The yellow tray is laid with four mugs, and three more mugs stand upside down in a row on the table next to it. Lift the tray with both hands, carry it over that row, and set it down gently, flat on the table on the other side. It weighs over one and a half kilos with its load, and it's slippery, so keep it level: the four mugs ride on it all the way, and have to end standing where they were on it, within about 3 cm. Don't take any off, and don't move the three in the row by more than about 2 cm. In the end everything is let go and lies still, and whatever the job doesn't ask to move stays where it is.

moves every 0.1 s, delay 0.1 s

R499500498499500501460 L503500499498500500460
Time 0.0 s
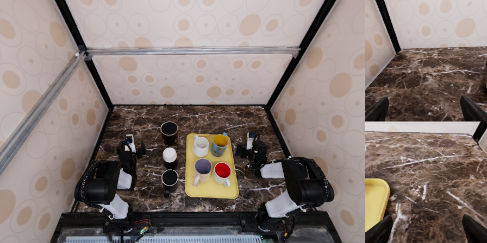C551 R594709380508551586600494494093 L434693376485517597599509514094

R498500497499500501460 L506500499497500500460
R495497493497499503460 L515497497493500500460
R493493490496499505472 L522493496490500499472
R489488486494498509482 L531490494484500499482
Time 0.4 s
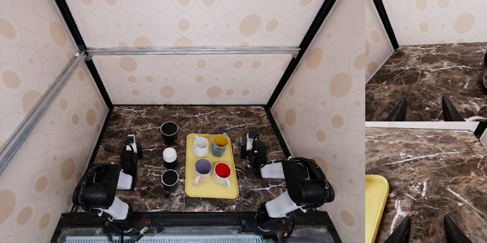C551 R594709378508554584600494494038 L437694375486522597599510512039

R486486483492498511495 L533492494479498499495
R483487481489497512500 L536499490473497500500
R482487481488497513500 L534508485469496501500
R486491486490498510500 L517515484474495502500
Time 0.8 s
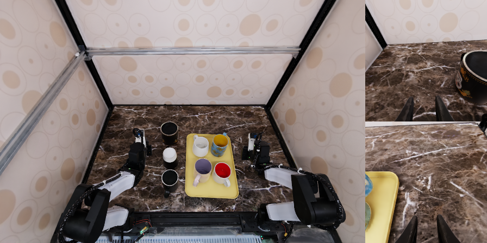C551 R591705373502559580600502496027 L452686376492534594599509506027

R486493483489498510500 L515513482474494503500
R485493481488498511500 L519508481474495503500
R487491486492498509500 L519499487481496502500
R486486486493498510500 L522499487481496501500
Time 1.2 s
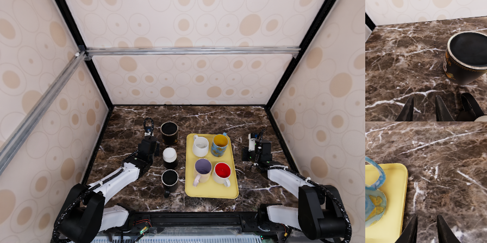C551 R588703368495568573599511497027 L464686372493557582600510502027

R485487484491498511500 L522505482477495503500
R487488487493498509500 L517504485481496503500
R486485486493498510500 L522500485481497502500
R484486483491498511500 L522501482478496503500
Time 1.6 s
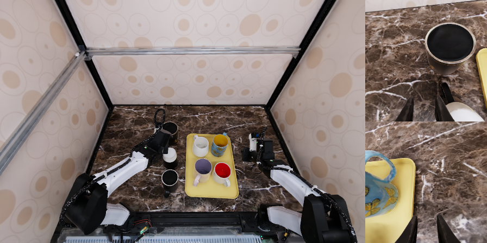C551 R585701364489572568598517498027 L472687370492569572599510501027

R486487486492498509500 L519501486482497503500
R485485485492498510500 L525501483480498502500
R484486482491497511500 L524504478477498502500
R487488485493498509500 L521503483481499502500
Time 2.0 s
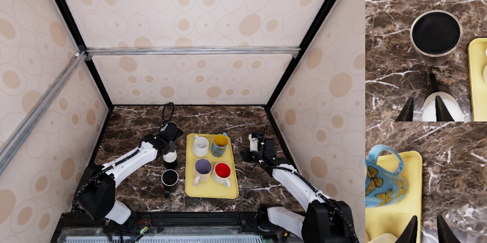C551 R582698360481577561597526497027 L482686368491582557599511500027

R486486484492498510500 L524504480479499501500
R485485482491498510500 L524506477477499502500
R487486485493498509500 L521504481480499502500
R487486484494498509500 L521507480481500502500
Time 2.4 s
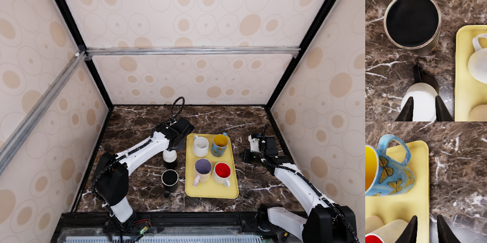C551 R579696356475580555595532496027 L491687367493589544600509498027

R487489484493498509500 L515508477481499503500
R487489485493498509500 L517507481482499503500
R488488489495498507500 L512505482485499503500
R490489490496498507500 L508506482486500503500
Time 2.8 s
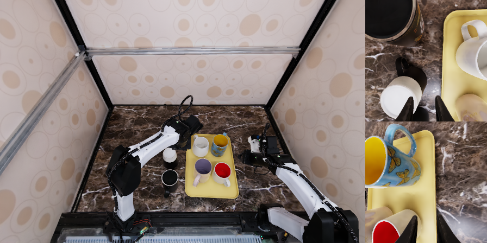C551 R577695352470581549593538495027 L499689364494595531600508496027

R491490490497499506500 L505505483487500503500
R491489491498499506500 L505505486489500503500
R492489493498499505500 L505505487490500503500
R492489494498499505500 L504504487490500504500
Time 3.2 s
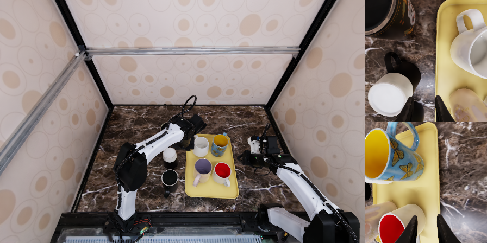C551 R575694349466582546591541494027 L502691363495597523600507495027

R493490495499499504500 L502502488492500504500
R493491495499499504500 L502503488492500504500
R492491495499498504500 L501504487492500504500
R493491495499498504500 L500503488492500503500
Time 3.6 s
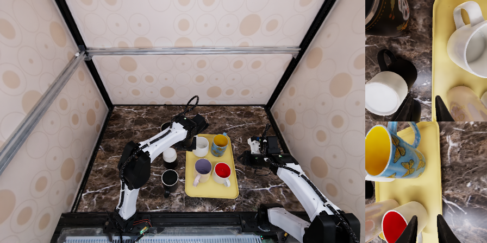C551 R574694348464582544590543493027 L505692362494598518600507495027

R493491497500499503500 L498502489494500503500
R494490498500499503500 L496500490495500504500
R495490499 L496499491496500504500
R496490499 L496499491496500504500
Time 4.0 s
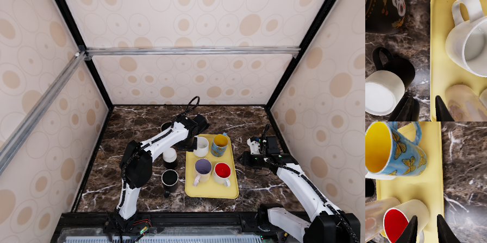C551 R574694347463582543590543493027 L506692361495599516600506494027

R496490499 L496500492496499504500
R497492499 L496501493496499503500
R497495499 L496501494497500503500
R498499499 L497500496
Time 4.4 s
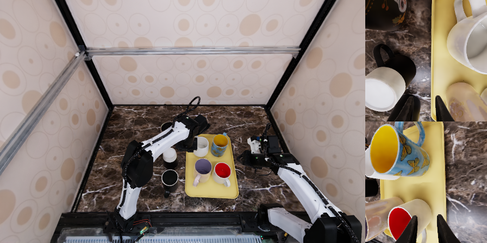C551 R573692348462581544589545494027 L505692360493599513600508495027

L499500498
hold
hold
hold
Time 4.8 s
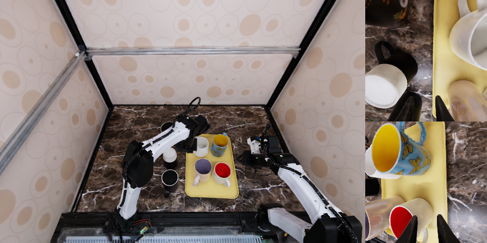C551 R573691347461581543589546494027 L505692359491599512599510494027

hold
R502503505 L503503503
R504506509 L506506504501499499500
R505509512500499500500 L508508505
R506509516 L510509506
R506518514503499499500 L508519506
R505527511504499499500 L506529506
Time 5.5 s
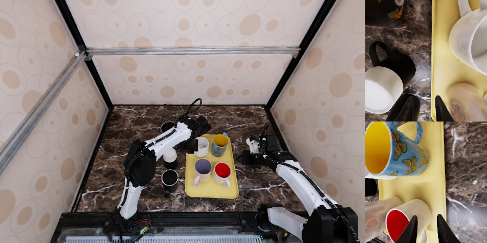C551 R573695349461583541589546493027 L507696360491599511599510495027

R503539507504499499500 L503540504
R504545503 L501545502
R504536505 L503537503
R502527508505499500500 L504530504
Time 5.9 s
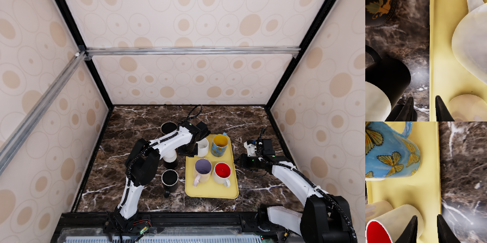C551 R573706349461583539589546493027 L506706360490599511599511495027

R501522508506499500500 L504525505502499498500
R501522505504499499500 L502523503
R501521503 L501522501
R501514503 L499517500
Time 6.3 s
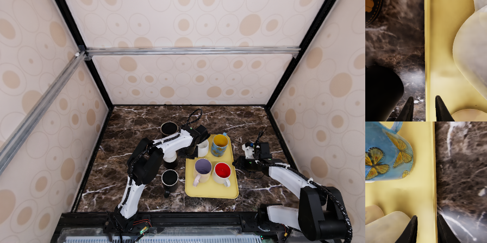C551 R573712351460582541589546494027 L507712361491599512599509495027

R502513501 L499514500
R501514500 L499513499
R500517498 L498515498
R499518497 L497516498
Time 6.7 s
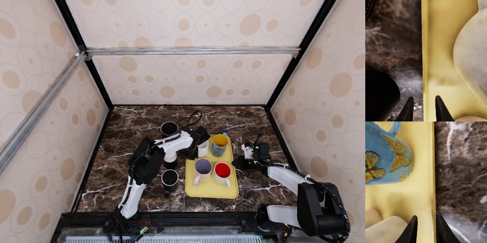C551 R573714352460581543588546495027 L508715361492599513600509496027

R499518497 L497517498
R501515497 L497515498
R502513497 L497512498
R503510497 L497508498
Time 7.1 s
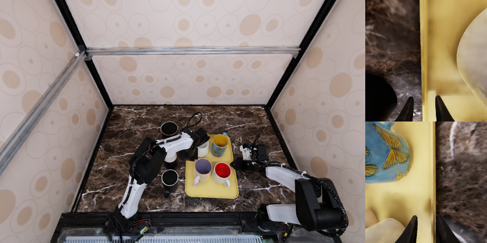C551 R572717352459581543588547496027 L508718361492599512600509496027

R503509497 L497507498
R504510496 L497507497
R504510496 L497505497
R503509496 L498503499
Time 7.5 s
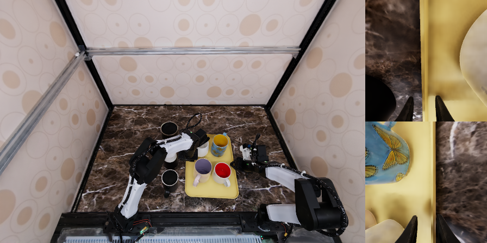C551 R572717352459581543588546496027 L508719361492599512600509496027

R503505498 L499502499
R502503499 L499502499
R501503498 L498502499
R501503497 L498502499
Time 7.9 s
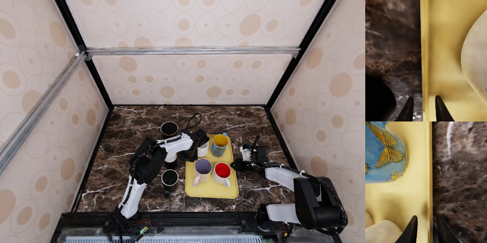C551 R572718352460581544589546496027 L507719361492599512599509496027

R501503497 L498502498
R501503497 L498502498
R501503497 L498502498
R501503497 L498502498
R501503497 L498502499
R501503497 L498502499
R501502497 L498502498
R500502497499501500473 L498502499500500501473
R500502497499500500473 L498502499500500501473
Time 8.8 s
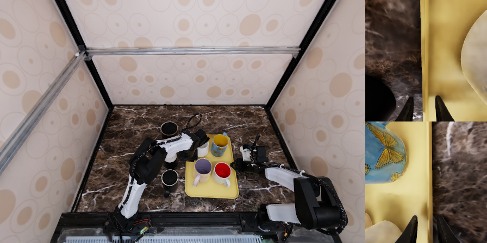C551 R572719352461581544589545496018 L508719361492599513600508496018

R499499500500500501491 L496501498499500502491
R500499500500500501495 L496501498499500502494
R499499500500500501495 L496501498499500502494
R499499500500500501495 L496501498499500502494
R498493500 L496495498
R497488500 L496489498500500501494
R497482500 L496483498
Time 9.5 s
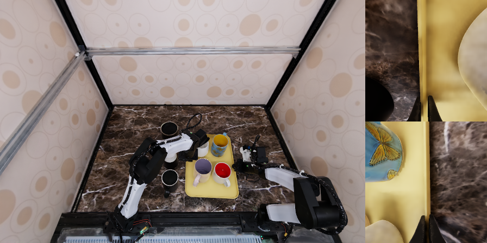C551 R572719351461581543589545495006 L508720361493599513600508496007

R497477500 L496478498
R497474502 L496474499
R496471505503500504496 L495471501
R494468510505500505496 L494469503
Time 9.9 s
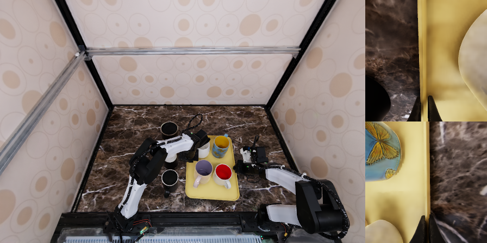C551 R573719348465585540591541494005 L509720359494599511600507494007

R493466513506500506496 L493467505503499502494
R492467516507500506496 L492468507504498502494
R492468518508500506496 L492469508505498502494
R492468519509500506496 L492470509505498502494
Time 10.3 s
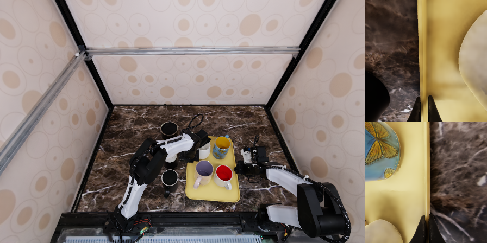C551 R574718346465586537591540493005 L510719358494599509600506493007

R492468519509500506496 L492470509505498502494
R492469519509500507496 L492470509505498502494
R492469520509500507496 L492470510506498502494
R492470521510500506496 L492473510506498502494
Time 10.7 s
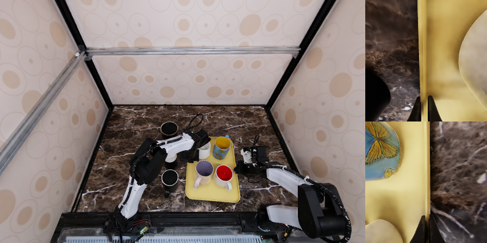C551 R574718345465587536591540492005 L510718357494600507599507493007

R493473522511500505496 L493477511507498501494
R494476522511500505496 L494482512507498501494
R495481520510500504496 L496489510506498500494
R496487517508500503496 L497497507503498501495
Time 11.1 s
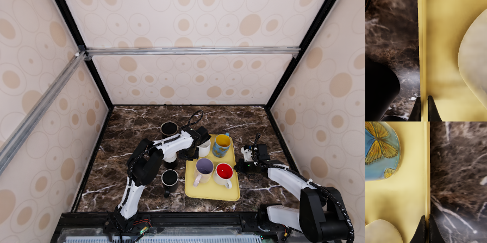C551 R572713347462585538590543494005 L508711359493599512599508494007

R497491513507501502496 L498502504
R498492511506501502496 L499504503
R498493511505501502496 L499505502
R498493510505501502496 L499506501
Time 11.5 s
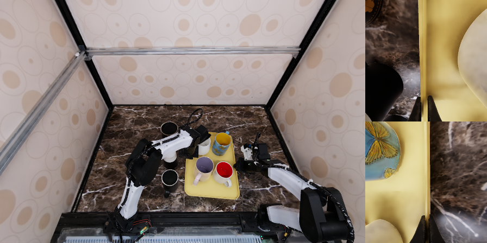C551 R572712348462584539590544494005 L508710360493599513599508494007

R498494509505501502496 L499506500
R498494508504500502496 L499506500
R498494507504500502496 L499506499
R498495506503500502496 L499507498
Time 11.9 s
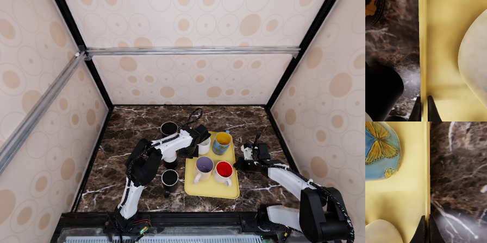C551 R572712349462583540590544494005 L508709361493599514600508494007

R498495505503500502496 L499507498
R498495505503500502496 L499506498
R498496505503500502496 L499506498
R498496505503500502496 L499506498
R498496505503500502496 L499506498
R498496505 L499506498
R498496505 L499506498
R498496505 L499505498
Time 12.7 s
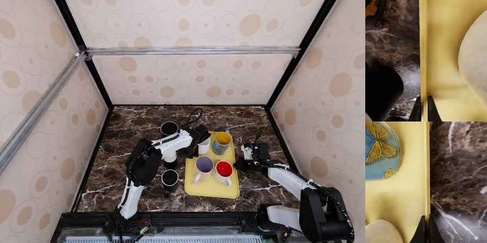C551 R572712349462583541590544494005 L508710361493599514600508495007

R498496504 L499504497
R498496504 L499503497
R497496504 L499503498
R497496504 L499502498
R497496504 L498502498
R498496504 L499501498
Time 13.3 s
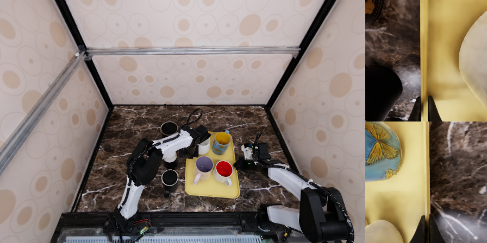C551 R572712350462583541590544494005 L508711361493599514600508496007

R498496504 L499501498
R497496504 L499501498
R498496504 L499501498
R498496504 L499501498
R498496504 L499501498
R498497504 L499501498
R498496504 L499501498
R498490504 L499495498
R498484505 L499488499
R498470505 L499473499
R498457505 L499459499
